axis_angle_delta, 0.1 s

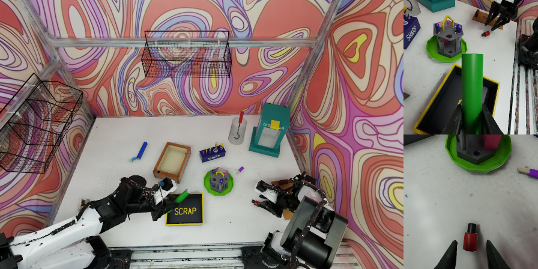R 194 -306 50, 33 58 -75, 88 -48 2, 36. L 166 40 134, 23 -82 -52, -92 -36 16, 20. Camera -124 -49 874, 64 -2 -77, -3 -100 0

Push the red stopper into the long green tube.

right position: -0.1 -0.2 0.1; rotation: 0.87 -0.04 -0.48 3.9; gripper: 3.6
left position: 0.0 0.0 0.0; rotation: 0.47 0.81 -0.36 0.1; gripper: 0.0
